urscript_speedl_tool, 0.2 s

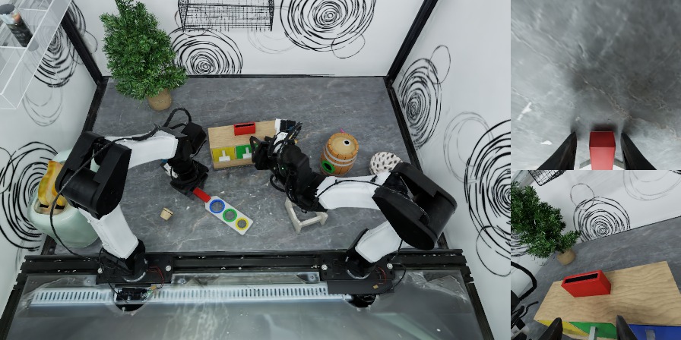R 23 713 520, -46 23 86, 82 48 32, 49. L -175 867 434, 14 98 -11, 57 1 82, 40. Camera 881, 1 86 51, 100 -1 0

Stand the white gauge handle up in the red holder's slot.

speedl(in_tool([0.002, 0.001, -0.001, 0.00, 0.01, 0.01]), a=5) # right
rq_move(120) # right
speedl(in_tool([-0.004, -0.014, -0.007, 0.09, -0.02, 0.00]), a=5) # left
rq_move(255) # left
